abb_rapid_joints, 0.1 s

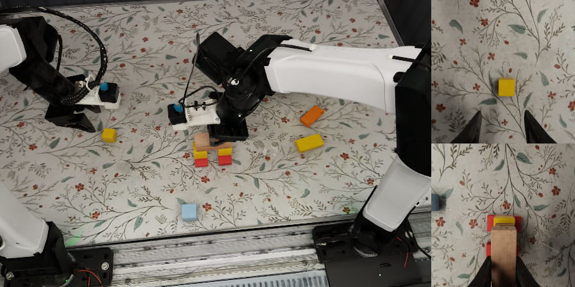R joints 45 99 71 -47 -13 -45, 228 -21 87, -2 33 -94, 100 3 -1, 24. L joints -1 102 73 -64 20 100, 304 244 77, -7 -33 -94, -98 18 1, 49. Camera -114 11 708, 46 -5 -88, -10 -100 0
T_ROB_R: MoveAbsJ [44.5,99.2,70.8,-47.4,-13.2,-45.4], vmax, fine, tool0;
T_ROB_R: g_MoveTo 23.9;
T_ROB_L: MoveAbsJ [-0.8,102.1,72.7,-63.5,19.7,99.8], vmax, fine, tool0;
T_ROB_L: g_MoveTo 49.0;

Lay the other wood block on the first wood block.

T_ROB_R: MoveAbsJ [44.2,100.8,70.7,-46.6,-13.3,-45.7], vmax, fine, tool0;
T_ROB_R: g_MoveTo 17.2;
T_ROB_L: g_MoveTo 49.3;
